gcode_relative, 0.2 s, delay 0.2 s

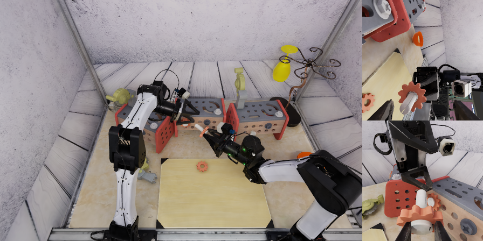R 355 4 195, 63 78 0, 78 -63 1, 26. L 412 62 240, -14 -95 -28, -25 -24 94, 68. Camera -125 94 848, 65 2 -76, 1 -100 -2

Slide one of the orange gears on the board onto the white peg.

T1 G91 G1 X11.7 Y12.7 Z-24.8 A-1.1 B2.9 C-11.4 S10.4
T2 G91 G1 X25.1 Y-4.0 Z-4.2 A6.6 B-14.1 C-1.4 S25.9
